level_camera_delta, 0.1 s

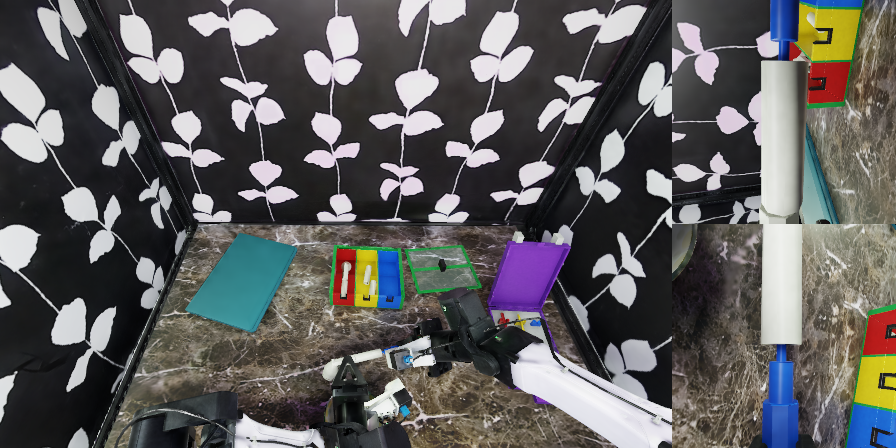R 135 708 314, -63 72 29, -19 -50 84, 14. L 16 707 274, -3 18 98, 2 98 -18, 24. Camera 836, -1 72 70, 100 1 0

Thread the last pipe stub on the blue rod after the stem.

R500501498499499500486 L498500501500499501512
